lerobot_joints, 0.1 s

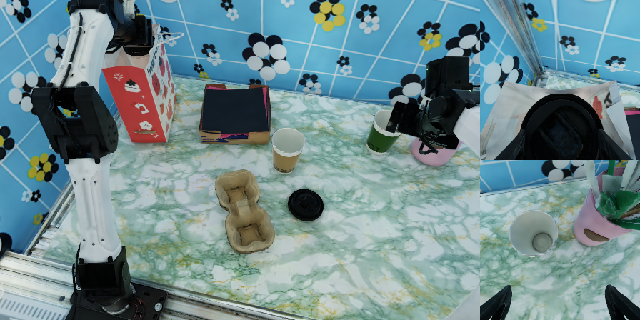R joints 8 103 90 -41 12 15, 471 -276 184, 59 -14 -80, -20 -98 2, 94. L joints 15 130 140 -54 2 1, 576 455 257, 70 16 -69, 23 -97 0, 68. Camera -107 7 728, 59 14 -80, 23 -97 -1
{"right_j1.pos": 8.2, "right_j2.pos": 102.6, "right_j3.pos": 89.6, "right_j4.pos": -41.5, "right_j5.pos": 12.1, "right_j6.pos": 14.7, "right_grip.pos": 100, "left_j1.pos": 15.3, "left_j2.pos": 129.8, "left_j3.pos": 140.3, "left_j4.pos": -53.9, "left_j5.pos": 1.7, "left_j6.pos": 0.9, "left_grip.pos": 72}

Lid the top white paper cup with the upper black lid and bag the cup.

{"right_j1.pos": 8.2, "right_j2.pos": 102.6, "right_j3.pos": 89.6, "right_j4.pos": -41.5, "right_j5.pos": 12.1, "right_j6.pos": 14.7, "right_grip.pos": 100, "left_j1.pos": 15.4, "left_j2.pos": 129.9, "left_j3.pos": 140.5, "left_j4.pos": -54.0, "left_j5.pos": 1.6, "left_j6.pos": 0.8, "left_grip.pos": 88}
